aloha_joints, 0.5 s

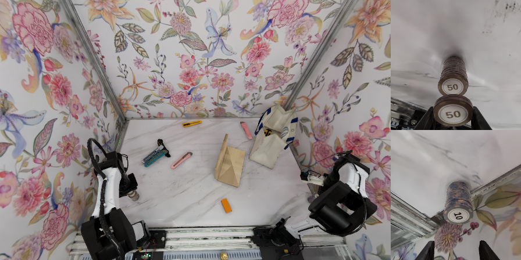R joints -51 91 70 -67 11 -103, 157 -542 108, -12 -16 -98, 80 -61 0, 49. L joints 21 76 57 -73 -1 -8, 186 380 106, -1 0 -100, 50 -87 0, 38. Camera -89 79 899, 63 -2 -77, -2 -100 1
[0.368, 1.321, 0.993, -1.270, -0.022, -0.146, 0.40, -0.892, 1.592, 1.222, -1.166, 0.200, -1.802, 0.51]

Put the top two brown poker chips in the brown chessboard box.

[-0.012, 1.268, 1.002, -1.314, -0.032, -0.391, 0.29, -0.892, 1.592, 1.222, -1.166, 0.200, -1.802, 0.51]
